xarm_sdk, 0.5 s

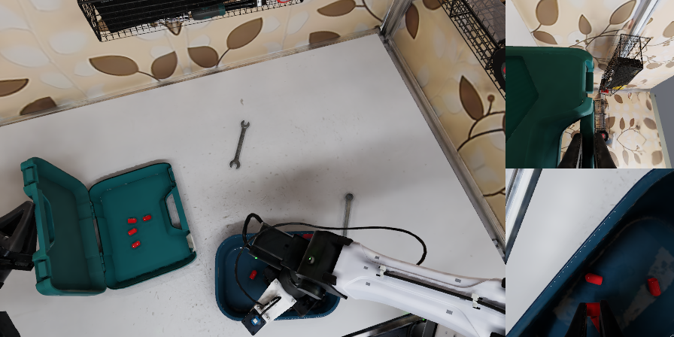R 160 -59 45, -16 28 -95, 91 42 -3, 12. L 406 310 214, 73 -68 5, 0 7 100, 14. Camera 159 -4 768, 35 -10 -93, -29 -96 0
right.set_servo_cartesian([160.4, -59.0, 44.5, -178.2, -18.8, 114.5])
right.set_gripper_position(110)
left.set_servo_cartesian([405.9, 310.3, 214.1, 87.3, 2.6, 47.1])
left.set_gripper_position(127)

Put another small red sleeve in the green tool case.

right.set_servo_cartesian([243.7, 29.1, 115.7, -190.0, -26.5, 97.2])
right.set_gripper_position(0)
left.set_servo_cartesian([405.8, 310.2, 214.1, 87.3, 2.5, 47.1])
left.set_gripper_position(0)
